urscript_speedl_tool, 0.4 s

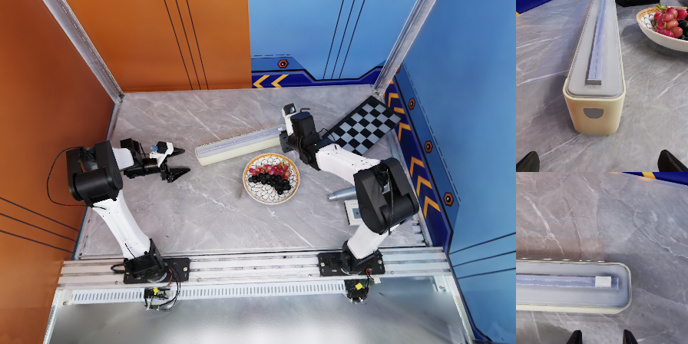R 94 782 568, -26 63 73, 94 -1 34, 28. L -286 856 502, 90 28 33, 34 1 -94, 83. Camera 900, -1 88 47, 100 1 0

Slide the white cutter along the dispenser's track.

speedl(in_tool([0.000, 0.000, 0.000, 0.00, 0.00, 0.00]), a=5) # right
rq_move(177) # right
speedl(in_tool([0.006, -0.023, 0.076, -0.05, 0.01, 0.01]), a=5) # left
rq_move(43) # left
